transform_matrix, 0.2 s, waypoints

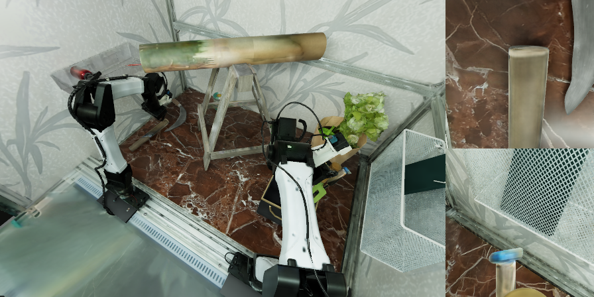R 290 -347 319, 52 -76 -38, -82 -58 3, 25. L 362 434 105, 19 23 -95, -5 -97 -25, 58. Camera -117 -236 782, 54 32 -78, 51 -86 0
right matrix: 0.242 -0.816 0.524 0.290 -0.292 -0.577 -0.763 -0.347 0.925 0.032 -0.378 0.319; gripper: 0.025
left matrix: 0.980 -0.051 0.194 0.362 -0.096 -0.968 0.232 0.434 0.176 -0.246 -0.953 0.105; gripper: 0.058

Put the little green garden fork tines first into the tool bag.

right matrix: 0.219 -0.812 0.542 0.296 -0.305 -0.584 -0.752 -0.344 0.927 -0.001 -0.376 0.298; gripper: 0.000
left matrix: 0.971 -0.058 0.231 0.373 -0.115 -0.965 0.238 0.437 0.209 -0.257 -0.943 0.089; gripper: 0.049
